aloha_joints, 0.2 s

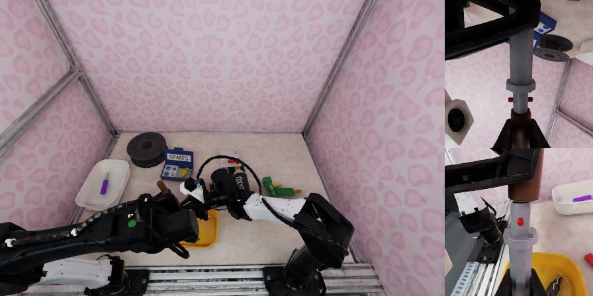R joints 48 92 48 22 -50 -2, 179 91 190, -18 95 -24, 96 11 -25, 17. L joints -77 70 70 -75 -62 87, 192 125 278, 88 9 -46, -24 93 -28, 18. Camera -105 -28 828, 66 -4 -75, -2 -100 3
[-1.351, 1.230, 1.215, -1.309, -1.082, 1.516, 0.19, 0.843, 1.597, 0.830, 0.389, -0.872, -0.035, 0.18]

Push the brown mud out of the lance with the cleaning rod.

[-1.349, 1.228, 1.217, -1.317, -1.110, 1.514, 0.00, 0.843, 1.608, 0.822, 0.373, -0.869, -0.041, 0.00]
